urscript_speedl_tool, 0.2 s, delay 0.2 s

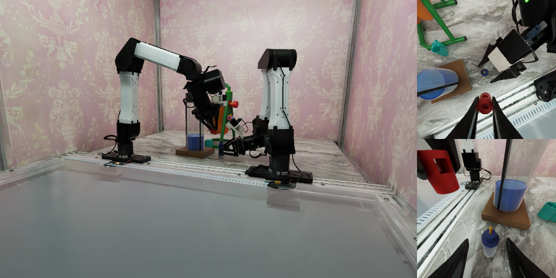R 60 232 980, -95 29 15, 16 1 99, 60. L 19 133 946, 36 86 36, 70 1 -72, 21. Camera 273, 0 19 98, 100 0 0

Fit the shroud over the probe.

speedl(in_tool([0.005, 0.003, -0.073, -0.04, 0.02, -0.04]), a=5) # right
rq_move(92) # right
speedl(in_tool([0.000, 0.000, 0.000, 0.00, 0.00, 0.00]), a=5) # left
rq_move(255) # left
